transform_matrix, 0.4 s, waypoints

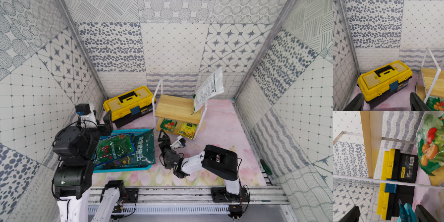R 291 69 161, 98 20 1, 4 -15 -99, 68. L 224 312 450, 100 0 -8, 0 -100 1, 60. Camera -114 62 878, 63 -2 -77, -1 -100 2
right matrix: 0.200 0.038 0.979 0.291 -0.968 -0.148 0.203 0.069 0.153 -0.988 0.007 0.161; gripper: 0.068
left matrix: 0.083 -0.003 0.997 0.224 0.011 -1.000 -0.004 0.312 0.997 0.011 -0.083 0.450; gripper: 0.060

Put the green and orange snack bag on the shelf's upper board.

right matrix: 0.105 -0.071 0.992 0.316 -0.993 -0.056 0.101 0.042 0.049 -0.996 -0.076 0.109
left matrix: 0.090 -0.004 0.996 0.223 0.004 -1.000 -0.005 0.312 0.996 0.005 -0.090 0.450
